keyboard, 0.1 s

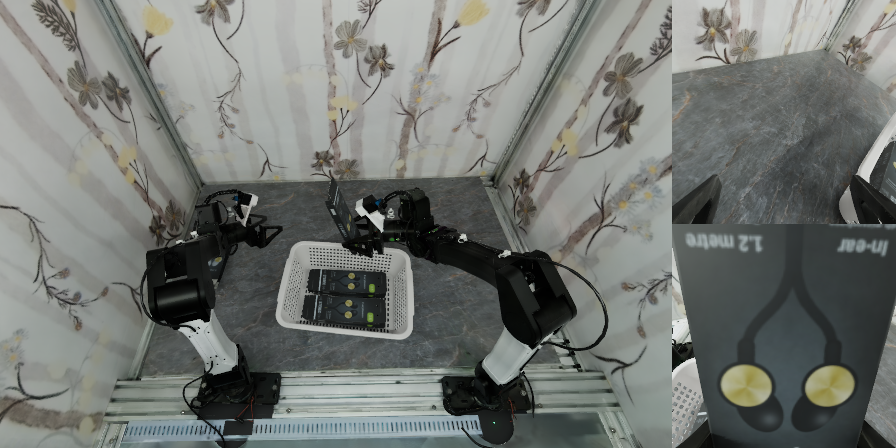R 24 672 488, -96 25 11, 14 12 98, 71. L -212 751 586, 77 33 55, 64 -35 -69, 94. Camera 883, -1 79 61, 100 2 0

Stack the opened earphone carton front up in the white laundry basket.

R> d1 f1 s4 l2 x10 L> a10 f5 k1 q1 j1
